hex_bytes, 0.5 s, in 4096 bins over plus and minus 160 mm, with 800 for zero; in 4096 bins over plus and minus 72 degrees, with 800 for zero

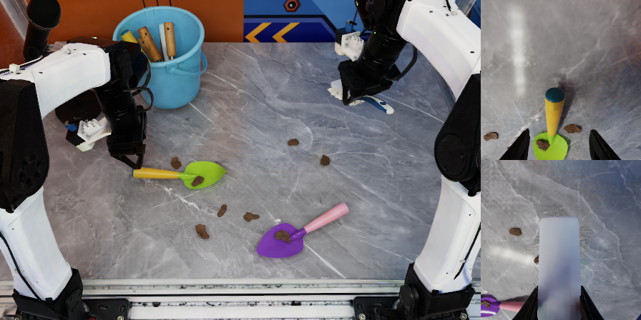R 239 560 523, -4 99 14, 94 -1 33, 32. L -220 641 435, 3 99 -11, -13 11 98, 57. Camera 720, 0 84 55, 100 0 0

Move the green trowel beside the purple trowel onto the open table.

800800800800800800FFF81880780D80C7FE7F95F5
